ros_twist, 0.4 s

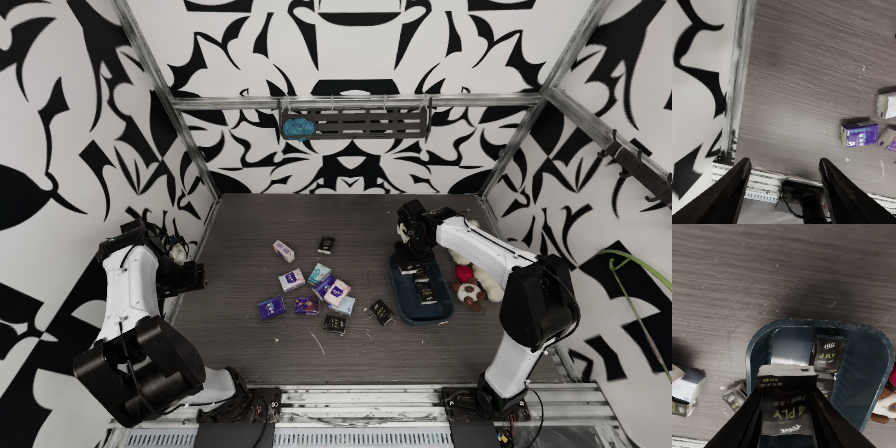R 359 -153 98, 15 6 -99, 15 -99 -4, 37. L 244 453 161, 14 2 -99, 25 -97 1, 67. Camera -54 65 801, 63 0 -78, 0 -100 0

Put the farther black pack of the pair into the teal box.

right_twist: {linear: {x: 0.006, y: -0.005, z: -0.029}, angular: {x: 0.00, y: 0.02, z: -0.07}}
right_gripper: {position: 0.027}
left_twist: {linear: {x: 0.000, y: 0.000, z: 0.000}, angular: {x: 0.00, y: 0.00, z: 0.00}}
left_gripper: {position: 0.068}
